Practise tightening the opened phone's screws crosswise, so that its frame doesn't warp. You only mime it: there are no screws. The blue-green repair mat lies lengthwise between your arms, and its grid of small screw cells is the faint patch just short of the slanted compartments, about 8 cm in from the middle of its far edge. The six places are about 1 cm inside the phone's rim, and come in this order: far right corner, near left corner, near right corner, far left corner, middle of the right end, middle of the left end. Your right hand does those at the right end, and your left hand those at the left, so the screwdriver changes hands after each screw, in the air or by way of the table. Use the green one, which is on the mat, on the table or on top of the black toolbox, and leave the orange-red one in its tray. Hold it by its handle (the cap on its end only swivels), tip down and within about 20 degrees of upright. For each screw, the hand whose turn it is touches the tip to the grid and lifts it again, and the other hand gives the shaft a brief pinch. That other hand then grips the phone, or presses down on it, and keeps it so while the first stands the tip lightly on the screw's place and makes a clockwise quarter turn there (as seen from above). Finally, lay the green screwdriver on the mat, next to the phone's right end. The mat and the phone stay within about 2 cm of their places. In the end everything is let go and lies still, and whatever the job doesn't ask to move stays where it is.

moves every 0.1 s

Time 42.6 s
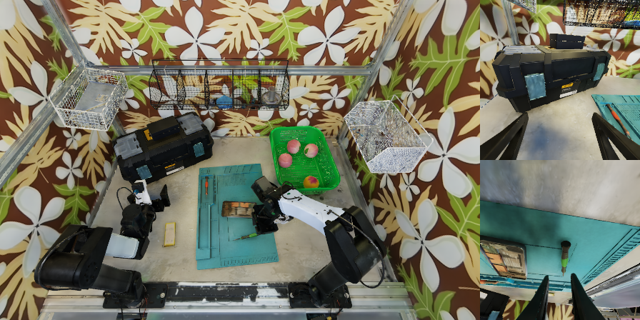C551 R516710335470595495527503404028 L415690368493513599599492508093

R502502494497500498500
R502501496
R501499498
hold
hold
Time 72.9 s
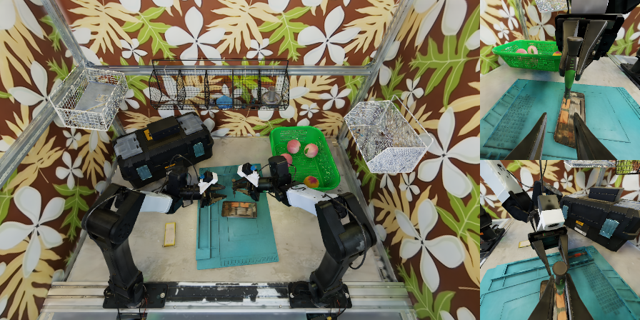C551 R494684365406531514515500599012 L487695366595526520521497402039

R500501508 L501489499503501498500
R500501507 L500495500
R500501505
R500501502
hold
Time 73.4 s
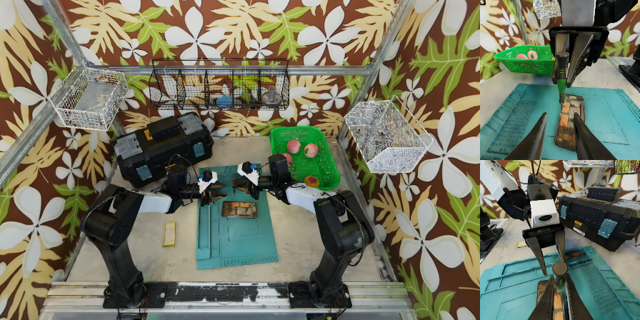C551 R494684367406531514515500599012 L487692366595524519520499402039

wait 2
L506505502498498501500
L512508504497498500500
L522509506497497500500
L529511509498497500500
L525510508498497501500
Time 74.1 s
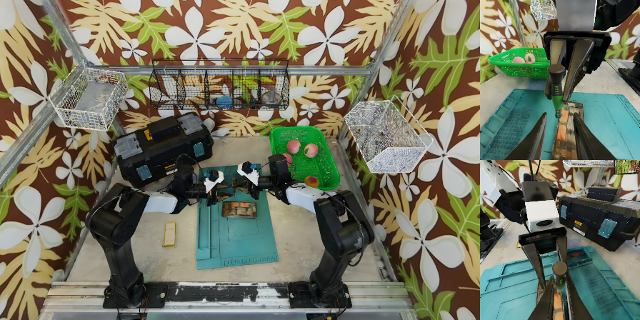C551 R494684367406531514515500599012 L495691366596522518518498402039

L519507507499498501500
L508506507499497501500
L503508508499497501500
L500512506498497502500
L500512505498497502500
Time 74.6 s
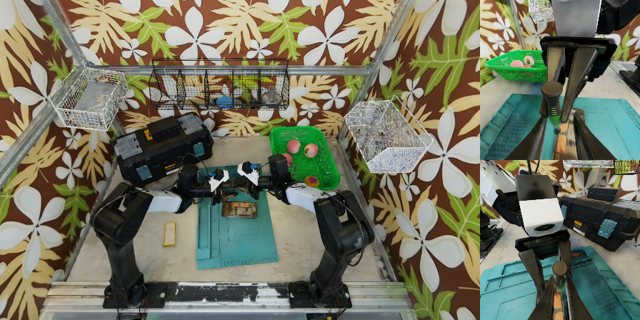C551 R494684367406531514515500599012 L498690366596521518518499402039

L500512505498497502500
L500512505498497502500
L500512504498498502500
L500509503
L500503502
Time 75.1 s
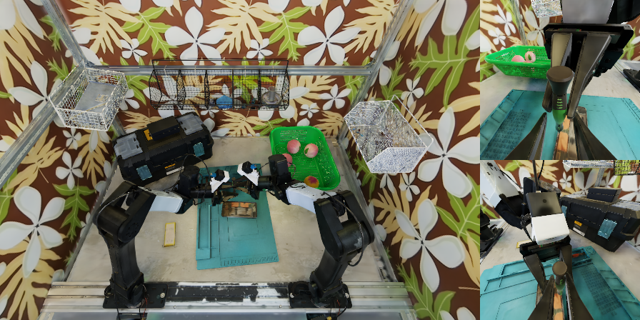C551 R494684367406531514515500599012 L498693368595524520521497402039

hold
hold
hold
hold
L500500499500500500461
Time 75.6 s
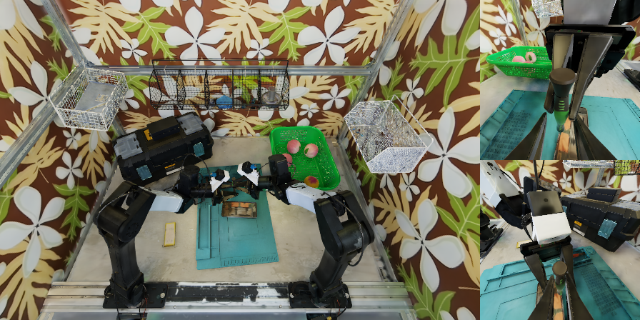C551 R494684367406531514515500599012 L498693368595523520521497402028

L500501499500500500461
L500500499500500500483
L500501499500500500491
L500501499500500500491
L500500499500500500491
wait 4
R501500500500500500527
R501500500500500500527
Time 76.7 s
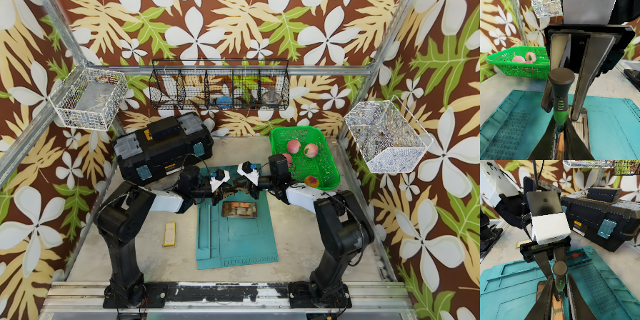C551 R494684367406531514515500599027 L498693368595523520521498402011

R509501492498498500521
R517503484497496499500
R534501491498501500500 L495500511500496500491
R546497499501505501500 L491500522500492500491
R538503512505516505500 L488502540500486501491
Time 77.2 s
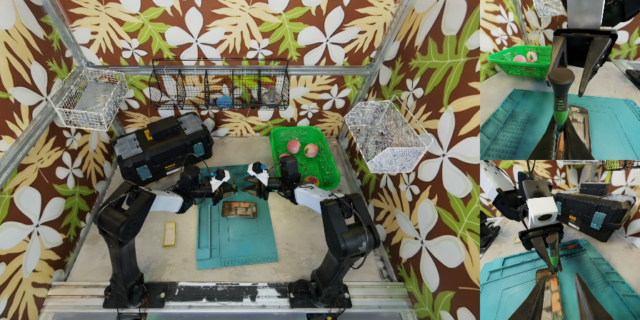C551 R505686369408532521522501598038 L498693369594524522524497403011

R523514520508524508500 L486503557500481501491
R505523510505519507500 L484503571501477500491
R496520506504512506500 L482504576502475500491
R494510506505508506500 L484512570503478499491
R495507504506507506500 L486518563504480499491
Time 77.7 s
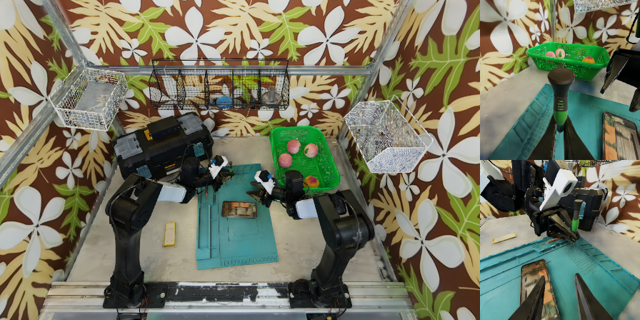C551 R509698371412528538540501592038 L493697392586525545547499412011

R495510502504507506500 L491530537502489500491
R496511501504507506500 L495538514501496500491
R494511500503507505500 L496531504500499500491
R494511500503506505500 L496525503499499500491
R490505504503504504500 L495519501497499502491
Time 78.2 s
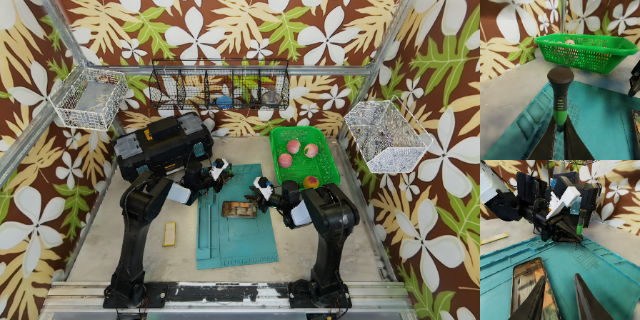C551 R508706372414524545546502589038 L492708397583525550552499414011

R488501508504503504500 L494524499493498504491
R487499507504503503500 L494521498493498504491
R486499507504503504500 L494518498493499503491
R487502506503502503500 L496505496495500502491
R488504505502502503500 L499493495497502502491
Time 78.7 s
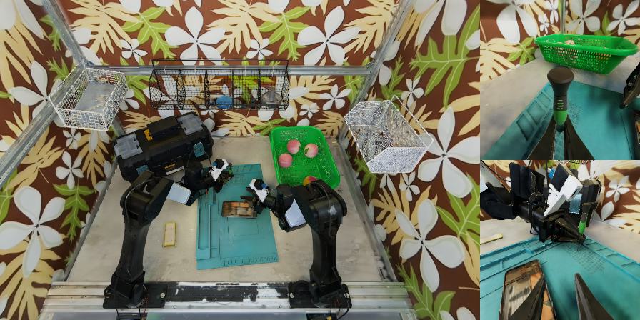C551 R503709373414522547549502587038 L492708397583525550552499414011

R489503505501502502500 L500476485498503501491
R489501503 L500459476500504501491
R491500503 L501455463504507499491
R492501503500500501500 L505457454508509497491
R492501503 L504477458506508498491
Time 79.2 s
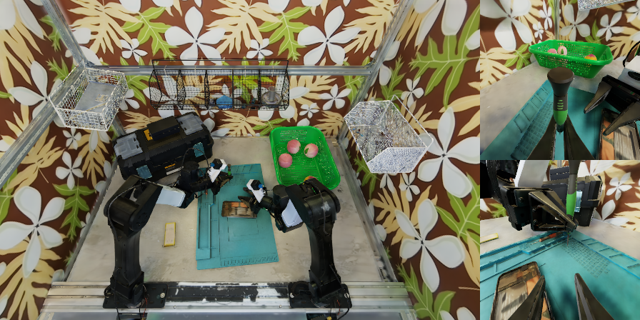C551 R501711374415521548550502587038 L492698386585526546548498412011

R492500502 L503493468503507499491
R491503501498500501500 L502498488501503499491
R492505500497501500500 L501497500501501499491
R486504504497501500500 L502493503
R481502508497501500500 L502493503
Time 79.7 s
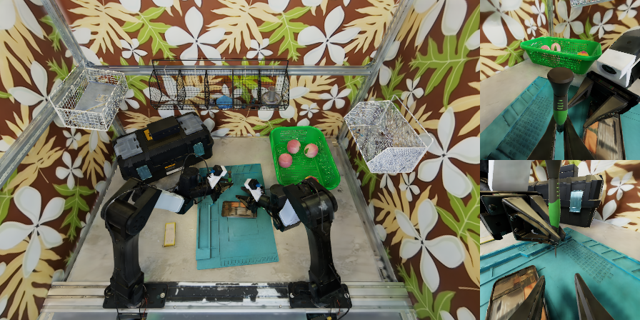C551 R498712376415521548550502587038 L492700381586527543546497411011

R475500512 L502493503
R474500513497501500500 L502493503
R479495512499500500500 L502493503
R484491510502499500500 L502494502
R492494506 L501496501
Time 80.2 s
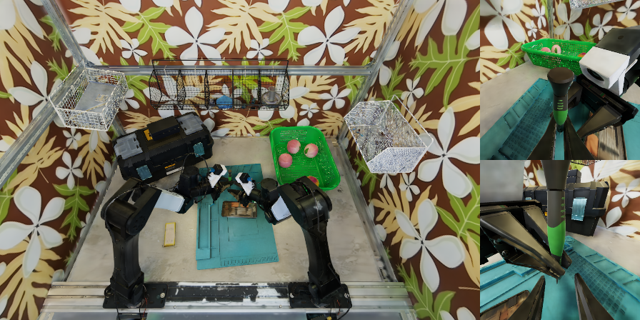C551 R490708381414518548549500587038 L493699381586526544546498411011

R495497502 L500498500
R497501499
R497500499
R497500499
R497499499
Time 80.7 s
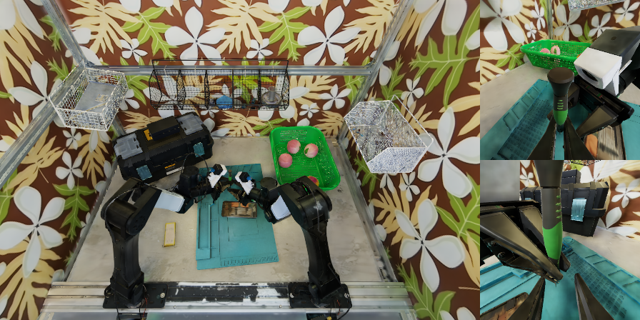C551 R489708381414519548548501587038 L493698381587526543545498411011

R497499499
R497498499
R498498500
R499498500
R500498501
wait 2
